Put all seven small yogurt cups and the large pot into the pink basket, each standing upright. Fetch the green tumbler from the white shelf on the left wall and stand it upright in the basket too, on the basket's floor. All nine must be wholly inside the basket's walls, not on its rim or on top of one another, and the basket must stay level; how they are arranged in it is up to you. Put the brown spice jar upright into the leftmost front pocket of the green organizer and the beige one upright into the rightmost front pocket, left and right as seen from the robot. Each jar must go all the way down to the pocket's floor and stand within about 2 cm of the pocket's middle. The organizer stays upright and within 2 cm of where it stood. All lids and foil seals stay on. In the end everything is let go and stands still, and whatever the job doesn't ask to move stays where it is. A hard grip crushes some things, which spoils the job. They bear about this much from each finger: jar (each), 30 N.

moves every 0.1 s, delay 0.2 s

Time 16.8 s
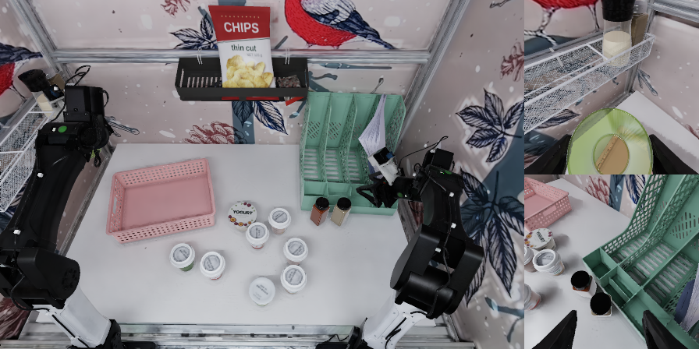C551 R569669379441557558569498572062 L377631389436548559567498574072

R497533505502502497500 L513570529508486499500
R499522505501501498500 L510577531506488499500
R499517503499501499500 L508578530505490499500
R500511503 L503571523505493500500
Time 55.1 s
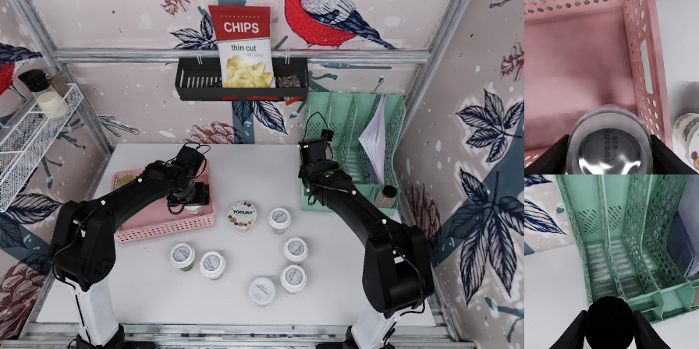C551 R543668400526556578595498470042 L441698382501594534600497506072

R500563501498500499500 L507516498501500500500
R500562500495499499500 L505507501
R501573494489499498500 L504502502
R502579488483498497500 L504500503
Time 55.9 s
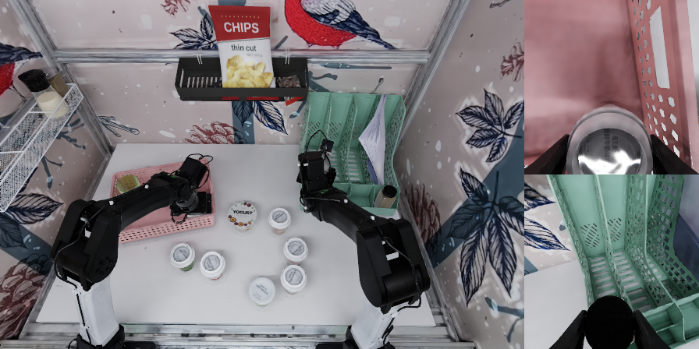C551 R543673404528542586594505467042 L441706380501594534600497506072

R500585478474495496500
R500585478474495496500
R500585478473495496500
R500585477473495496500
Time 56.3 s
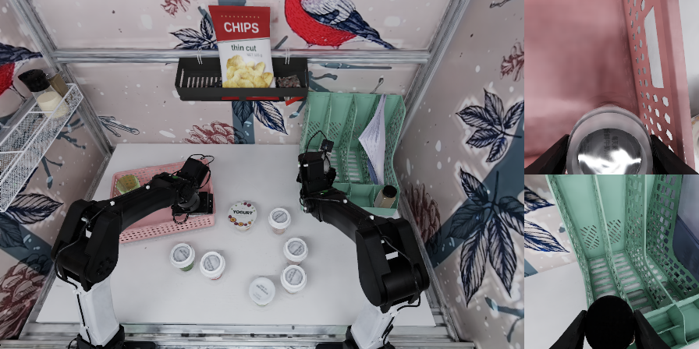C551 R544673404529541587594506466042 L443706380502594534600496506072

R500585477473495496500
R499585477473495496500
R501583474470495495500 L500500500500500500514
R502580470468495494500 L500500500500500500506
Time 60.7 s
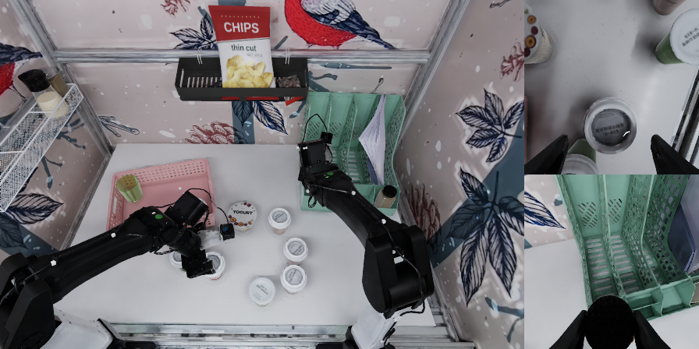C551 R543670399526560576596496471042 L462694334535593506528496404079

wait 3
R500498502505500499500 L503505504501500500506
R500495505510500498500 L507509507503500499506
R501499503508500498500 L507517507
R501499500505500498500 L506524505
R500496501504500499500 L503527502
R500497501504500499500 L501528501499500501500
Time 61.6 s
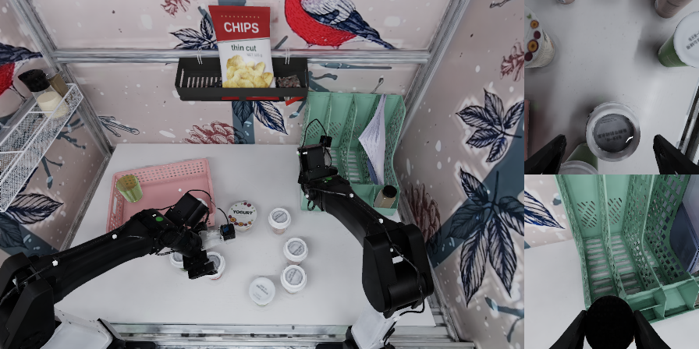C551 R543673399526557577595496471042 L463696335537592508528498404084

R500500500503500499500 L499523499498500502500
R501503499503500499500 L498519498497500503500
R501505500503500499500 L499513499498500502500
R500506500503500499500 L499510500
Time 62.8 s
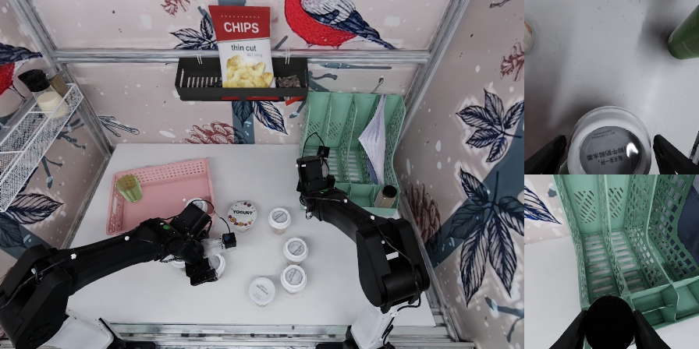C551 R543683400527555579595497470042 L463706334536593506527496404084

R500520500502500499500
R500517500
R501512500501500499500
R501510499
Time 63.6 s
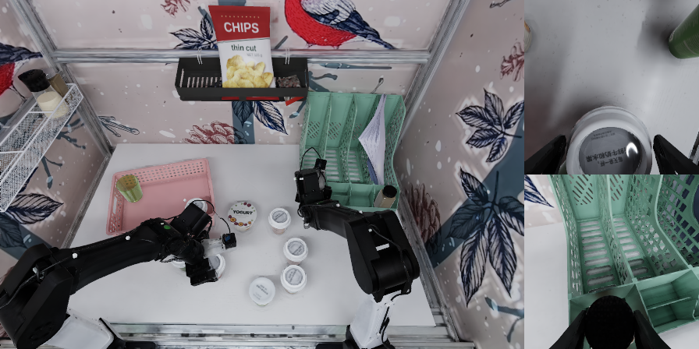C551 R543695399527556579595496470042 L462706334535593506527496404084

R501501499
R501501499
R501501499
hold
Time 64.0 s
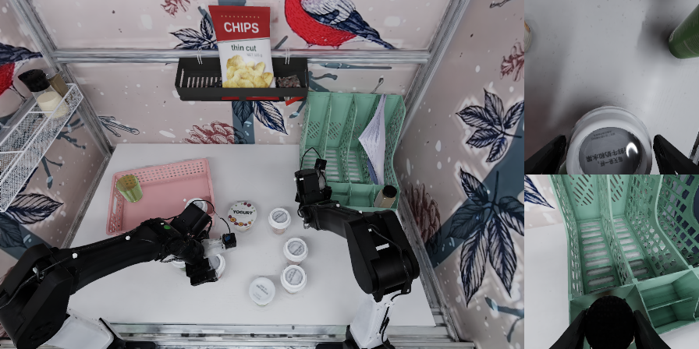C551 R543695399527555579595496471042 L462706334535593506527496404084

hold
hold
hold
hold
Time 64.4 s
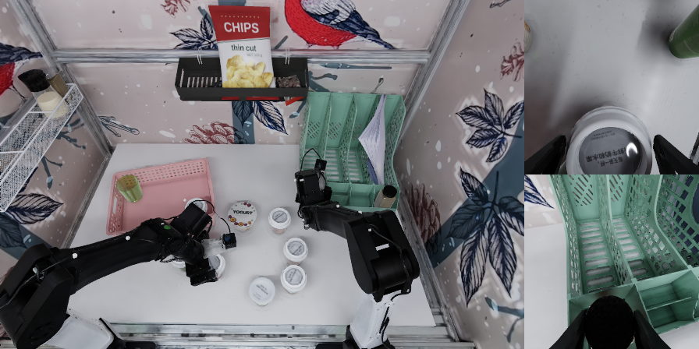C551 R543695399527555579595496471042 L462706334535593506527496404084

hold
R500500499499500500514 L500500500500500500495
R500500500499500500513 L500500500500500500495
R499501499499500500508 L500500501500500500493
R499502498 L500500501500500500493
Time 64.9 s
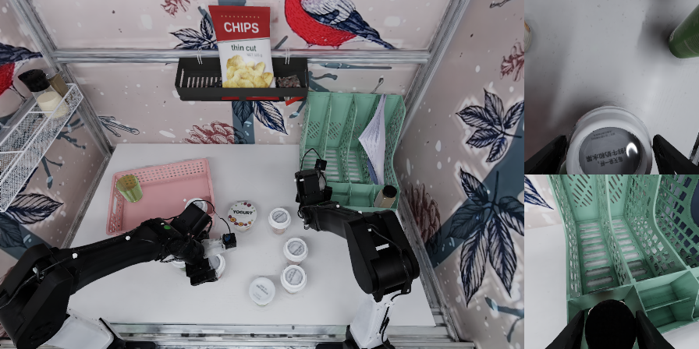C551 R544695399528554580595496470050 L462706334535593506527496404081

R499503498 L500500500500500500493
R499503498 L500500501500499500493
R499503498 L500500501500499500493
R499503498 L500500501500500500495
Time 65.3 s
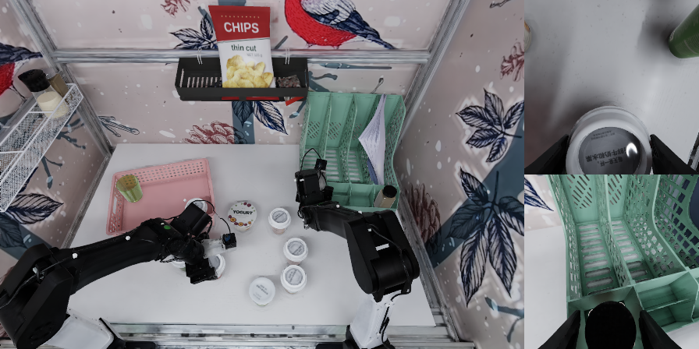C551 R544694399528554580595496470054 L462706334535593506527496404073

R499502499 L500500500500500500495
R499502499 L500500501500500500506
hold
R499497495497500499500
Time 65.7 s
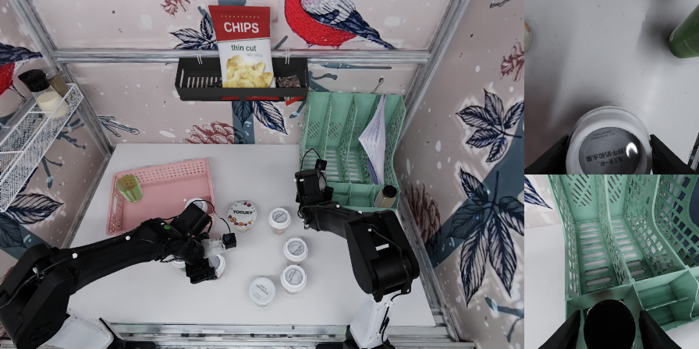C551 R544695399528555579595495470054 L462706334535593506527496404072

R500494489495500499500
R498477485496500499500 L496496498498494501500
R498460482 L493493496497489503500
R502450483502499501500 L489482494496480504500
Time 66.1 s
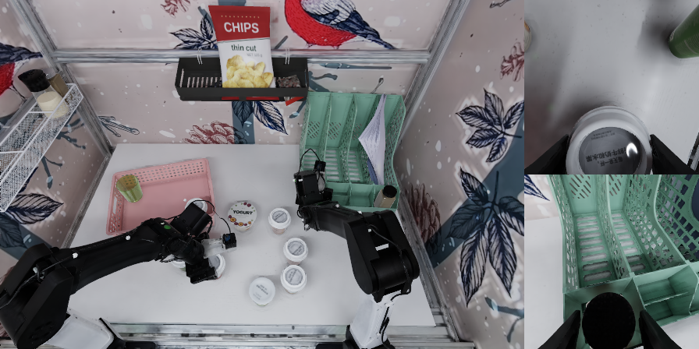C551 R543696397528558576595492471054 L462706334535594506528496404072

R509449484505498502500 L487471492496474505500
R525465479503497502500 L487453493498467504500
R536481473500495501500 L487440494500462504500
R553497462497494500500 L488434497502459502500
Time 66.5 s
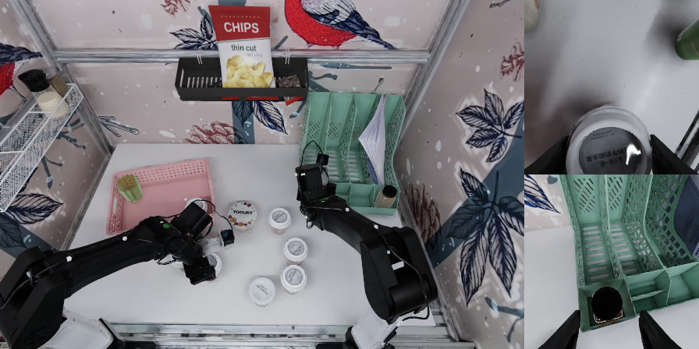C551 R543682392526556579596494472054 L460702333528596507544493410072

R559502455495492500500 L487435497502458502500
R560500453496491501500 L483446503502461500500
R557496454497489502500 L479456509503463499500
R554497456498489502500 L467471518503463499500
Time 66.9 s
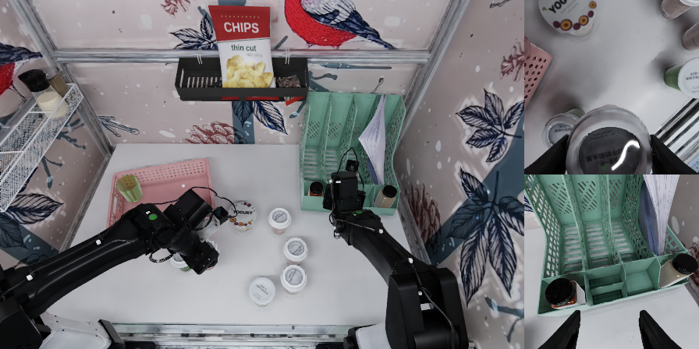C551 R563678380526557578596495472054 L460681333524595519572496431072

R551499457498489502500 L459479526504463499500
R544501462498490501500 L448486534504461499500
R538501467499491501500 L444489537504460500500
R527501475500493501500 L443491538504460500500
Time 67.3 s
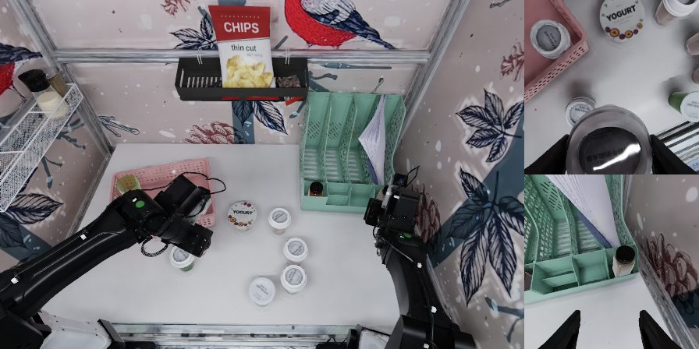C551 R588675366527558577595495470054 L452673339516595527591496460072

R521500480500494501500 L444493538504460500500
R512498488501495501500 L444497537502460501500
R508496493502497501500 L443498536502460501500
R502494498503497500500 L443498535502460502500
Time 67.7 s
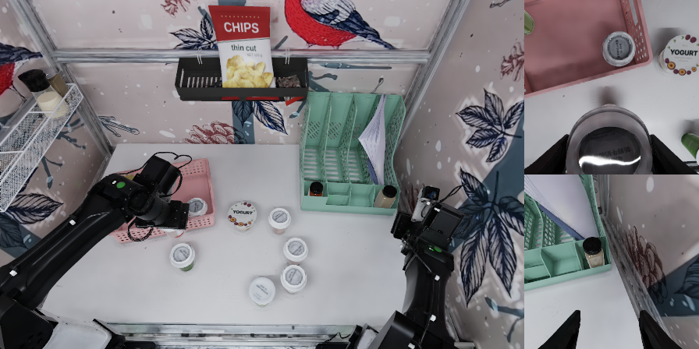C551 R601675356528559575595496469054 L434672351504594533600496500072

R499494501503497500500 L442497534502460502500
R498494502503497500500 L442497532501460502500
R498494502503497500500 L441497530500459503500
R498494502502497500500 L442498529500459503500
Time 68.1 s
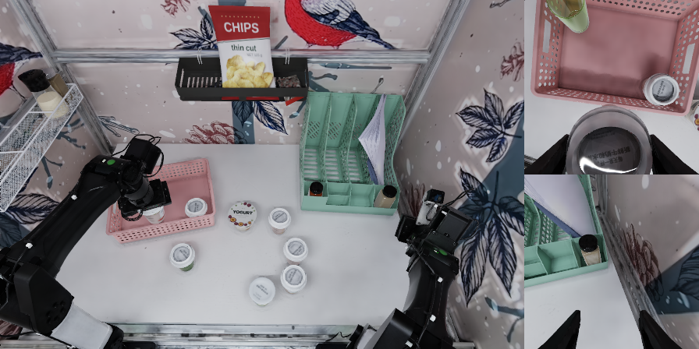C551 R603675355527560576595496469054 L417672363490595531592496540072

R499494502502497500500 L443499528500459503500
R499494501502498500500 L450503527502462503500
R500495501 L456507526503465503500
R499496501 L464516524504474503500
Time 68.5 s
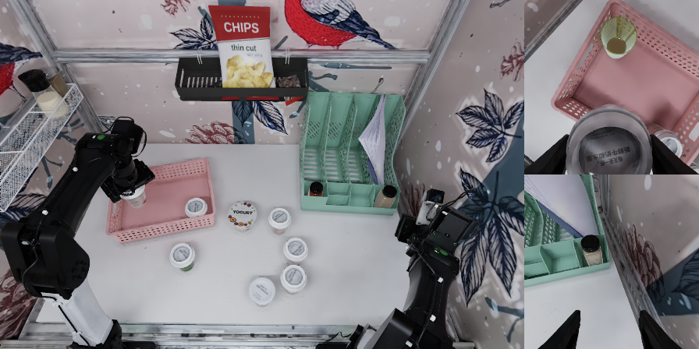C551 R603675355526559576596497471054 L400672375479595525568496573072

R500497501 L469523525505483503500
R500497500 L476533518505490503500
L481541514504495503500
L488542503501497503500
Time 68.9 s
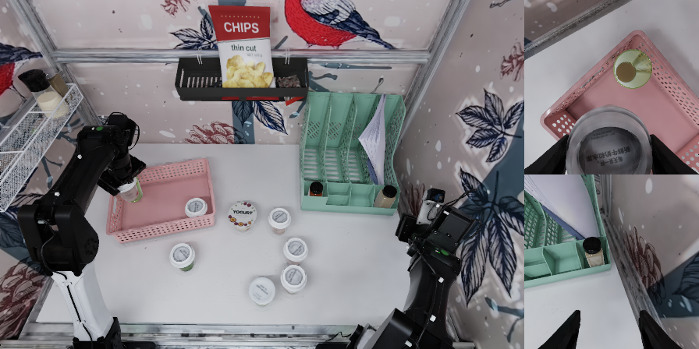C551 R602674355525558577596497472054 L391678383473594521549494587072

L491536499500498503500
L492524498499498503500
L493516496499498503500
L493508496499498503500
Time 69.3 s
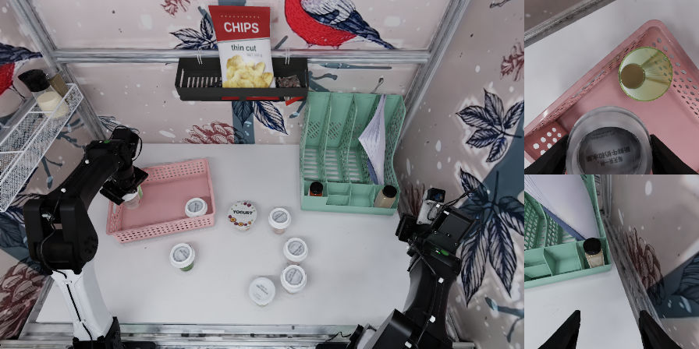C551 R602674355525558578596497472054 L389691383473594519547496588072

L493506495499498503500
L493504496499498503500
L493503496499498503500
L493503495499498503500
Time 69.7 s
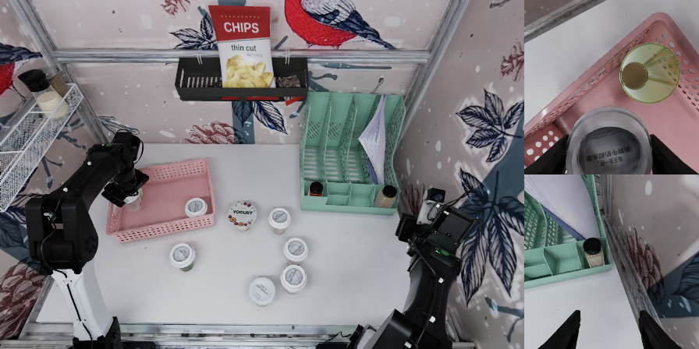C551 R602674355525558578596497472054 L389693383473594519547496588072

L493503495499498503500
L493502496499498503500
L494500498
L496498499
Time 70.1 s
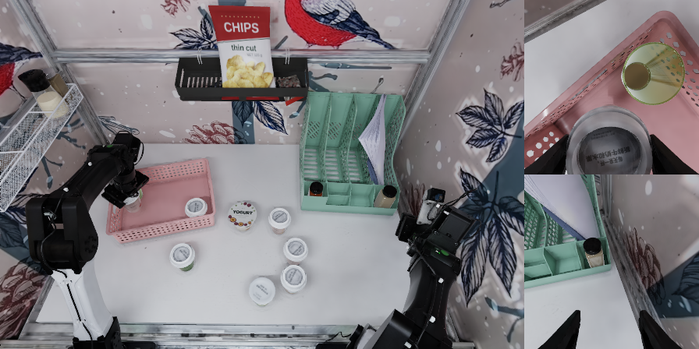C551 R602674355525558577596497472054 L389694383472594518547497588072

L498499500
hold
hold
hold
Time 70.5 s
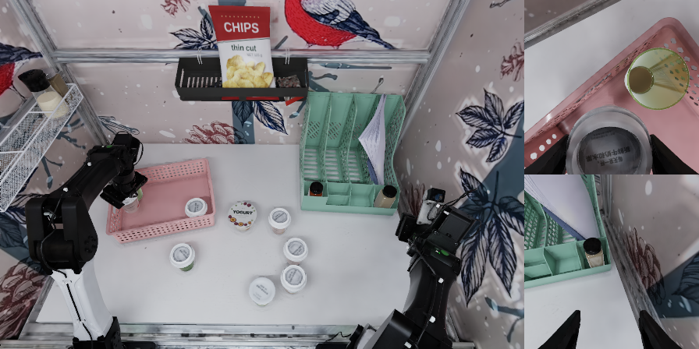C551 R602674355525558577596497472054 L387694382470594518546498589072

L496506506502501500500
L493513512504501500500
L489523513503501500500
L488530512
L493530506499502499500
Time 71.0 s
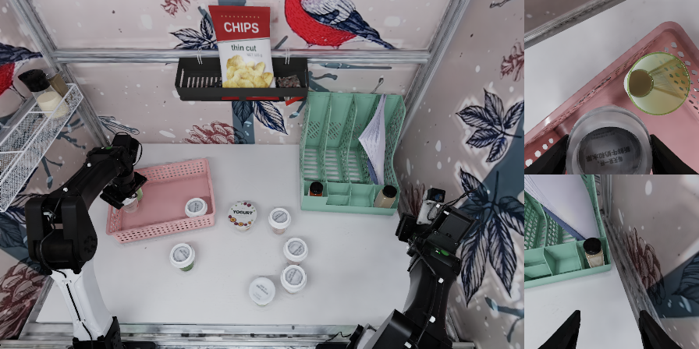C551 R602674355525558577596497472054 L386696383469593520545496589072

L498527500497502499500
L502515500498502499500
L503515498496502499500
L503514496495502498500
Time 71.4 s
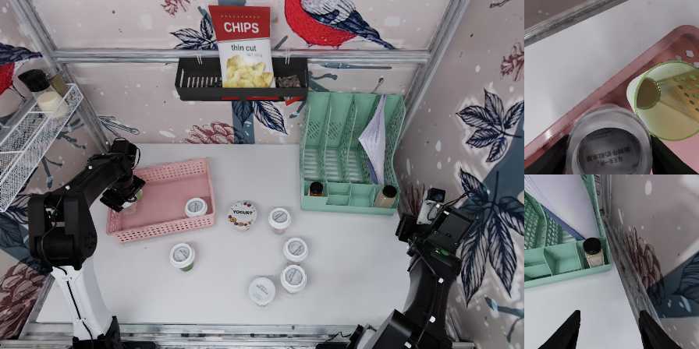C551 R602674355525558577596497472054 L383702385468593521544495590072

L503514495495502498500
L504514495495502498500
L504514495495502498500
L503514496495502498500
L503513496495502498500
L504512496496502498500
L504512495496502498500
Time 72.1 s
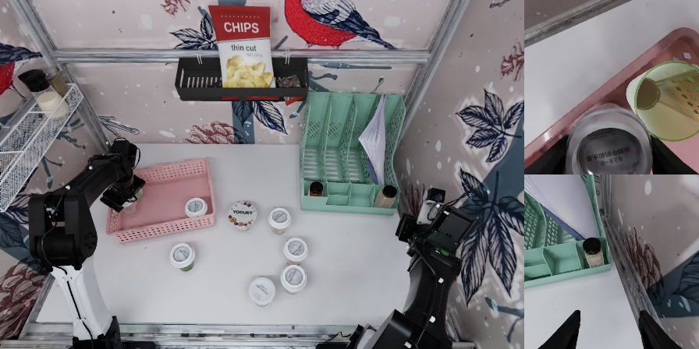C551 R602674355525558577596497472054 L383702386468592522544494590072

L504512495496502498500
L504506493495502498500
L505501490494501497500
L506499490495501498500
L508497490497501498500
L508499492498501498500
L508501492498501498500
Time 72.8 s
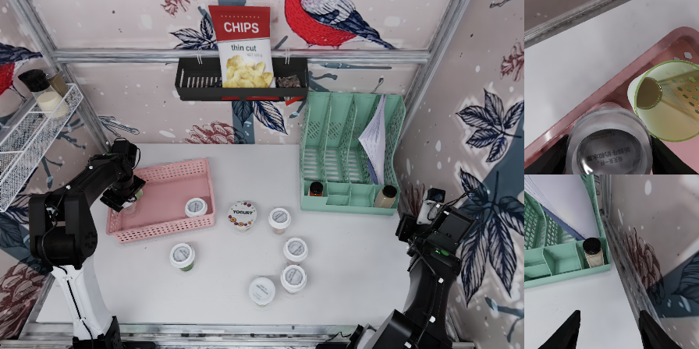C551 R602674355525558577596497472054 L383702386468592521545495589072

L506505492498501498500
L505508492498501498500
L505510491497501498500
L505511491496501498500
L505511490495501498500
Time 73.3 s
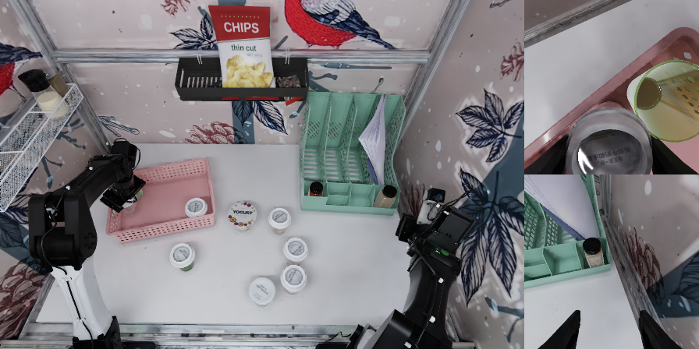C551 R602674355525558577596497472054 L382702386468592522545494589072

L506510489495501497500
L506510489495501497500
L506510489495501497500
L507510489495501497500
L507509489495501497500
L507509489495501497500
L507509489494501497500
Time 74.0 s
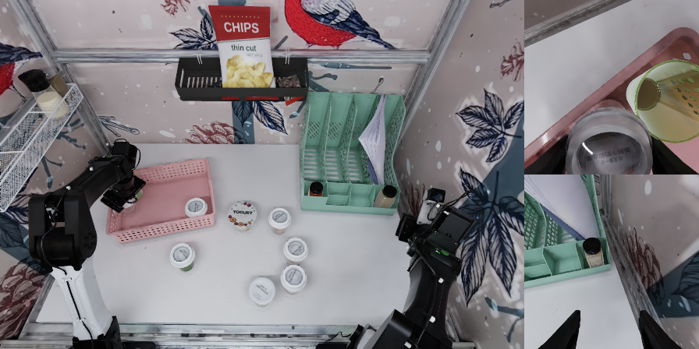C551 R602674355525558577596497472054 L382703386467592523545494589072

L506502489493501497500
L504495488491501497500
L505488489491501497500
L505482492494501497500
L507481493496501494500
L508480496498501492500
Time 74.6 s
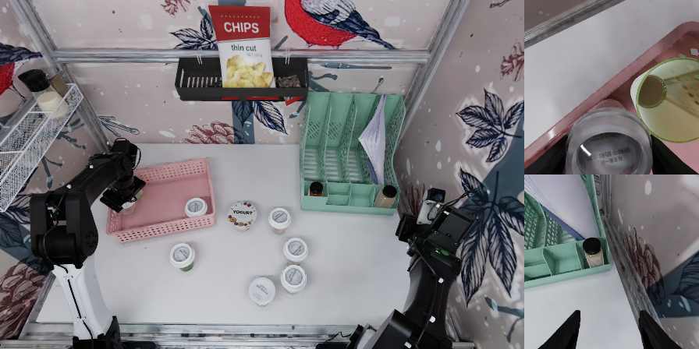C551 R602674355525558577596497472054 L383702384468593517545499589072

L509481498499501490500
L510485498499501489500
L508488499500500490500
L506489502501500493500
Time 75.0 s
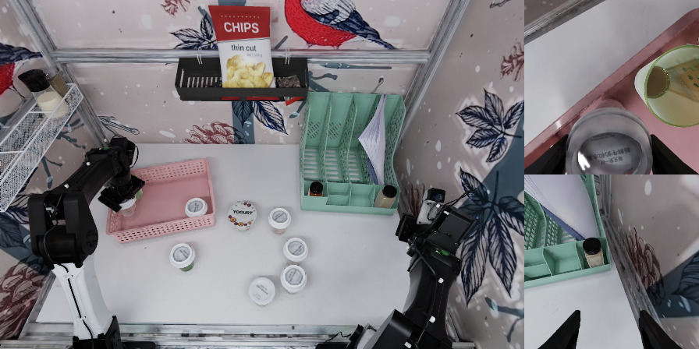C551 R602674355525558577596497472054 L384700382474596512545501589072

L504488504502500495500
L503487505503500497500
L503487505504500498500
L502487505504500498500
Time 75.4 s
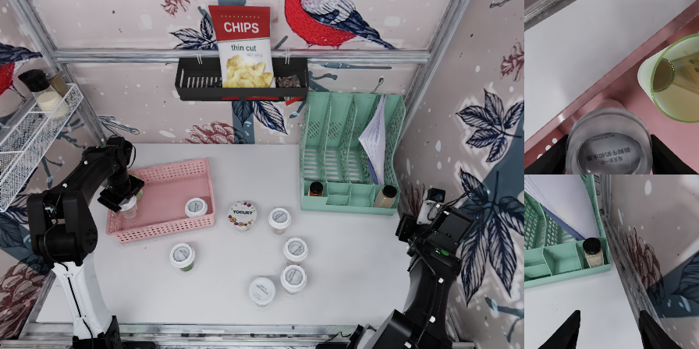C551 R602674355525558577596497472054 L385701381480598509545501589072

L502486506504500499500
L502487505504500499500
L501489504503500500500
L501493501
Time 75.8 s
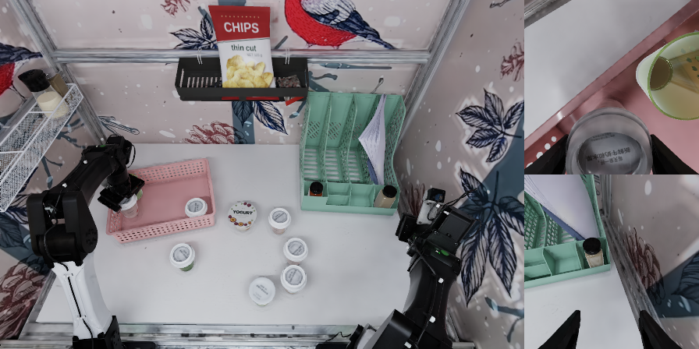C551 R602674355525558577596497472054 L386700382481598510545500589072

L500493501
L500494501
L500494501
L500494501
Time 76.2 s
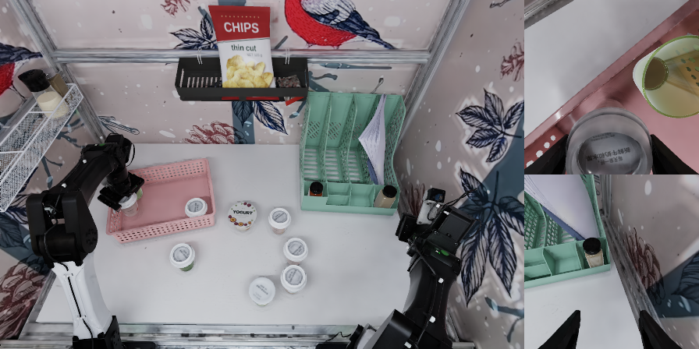C551 R602674355525558577596497472054 L386699382481598511545499589072

L500495501
L500495501
L500496501
hold
hold
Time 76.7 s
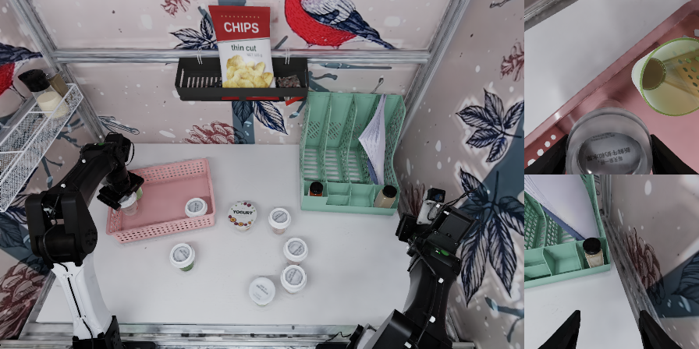C551 R602674355525558577596497472054 L386698382481598511545498589072

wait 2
L500505502501500500500
L500509505503500500500
L500515504
L500521502
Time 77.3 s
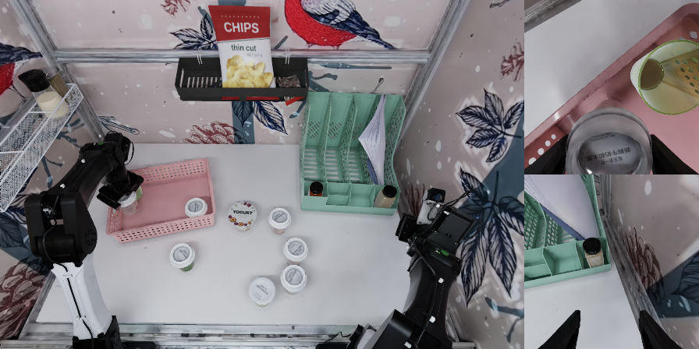C551 R602674355525558577596497472054 L386697383481597512545497589072

L499522501500500500500
L498520501499500500500
L497518501
L496519499497500499500
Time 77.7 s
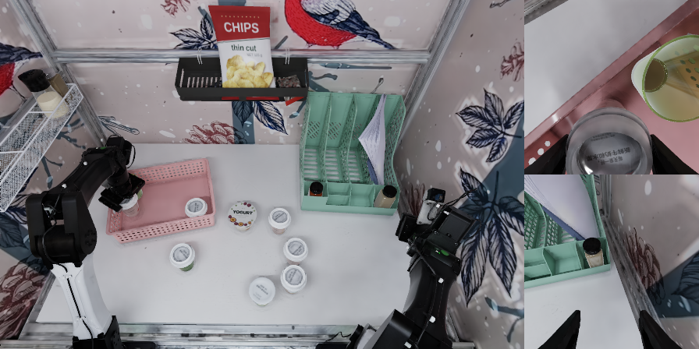C551 R602674355525558577596497472054 L386701383481597513545496589072

L497519497496500499500
L497519497496500499500
L498519497496500499500
L499518497496500499500
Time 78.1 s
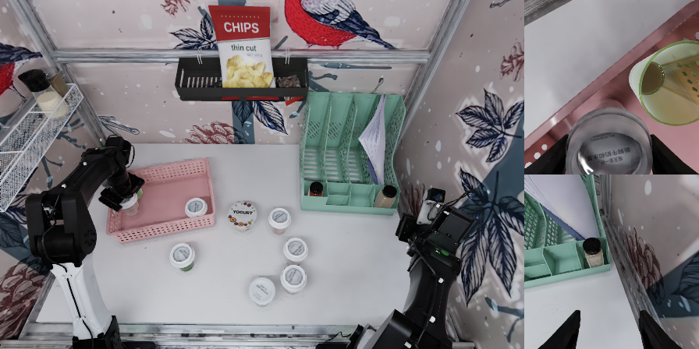C551 R602674355525558577596497472054 L385701384481597515545495589072

L499518497496500499500
L499518497496500499500
L499518497496500499500
L500516497496500500500
L500510497
L500503499
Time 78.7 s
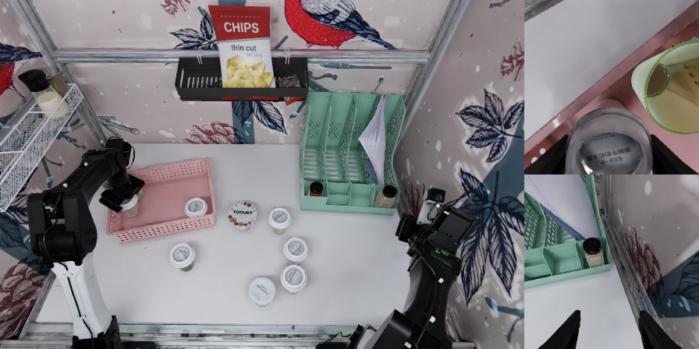C551 R602674355525558577596497472054 L385704383482597513545497589072

hold
hold
L501500500500501500514
L500500500500501500507
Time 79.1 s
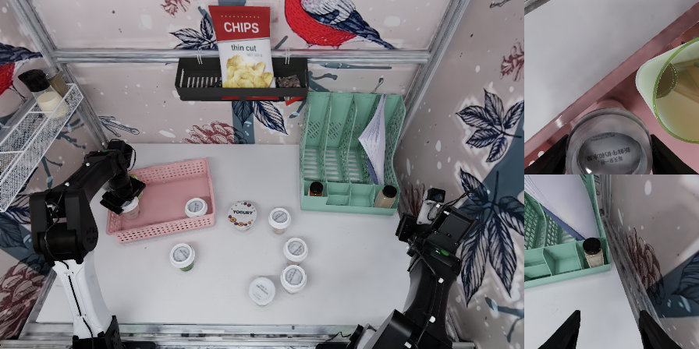C551 R602674355525558577596497472054 L385705383482598511545498589072

hold
hold
hold
hold
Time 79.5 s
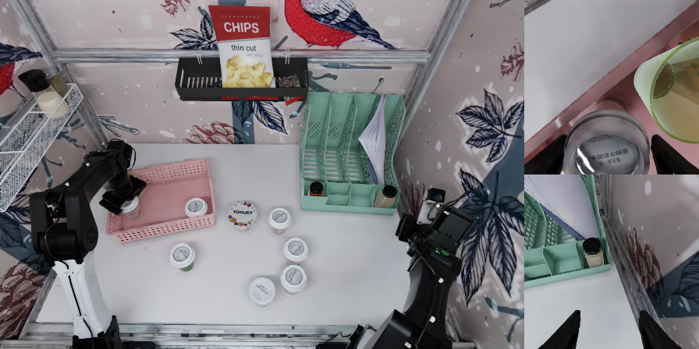C551 R602674355525558577596497472054 L385705383482598512545498589079

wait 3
L502493494498499500500
L503487488495499499500
L503471491497499500500
L504455498500500500500
L509450509509503503500
L515452515516506505500
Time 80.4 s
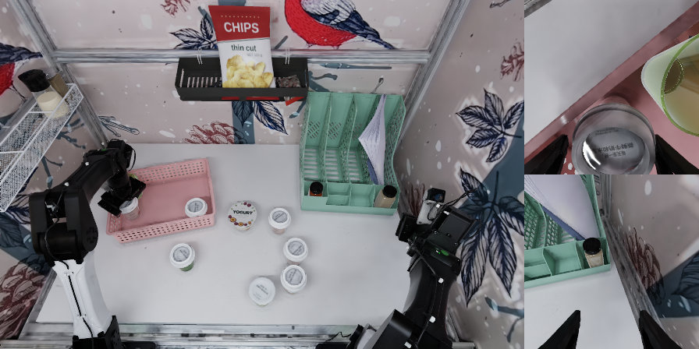C551 R602674355525558577596497472054 L385703381482598508545501589079

L532460509522512508500
L546465507527518511500
L560470501530523513500
L566470501532524514500
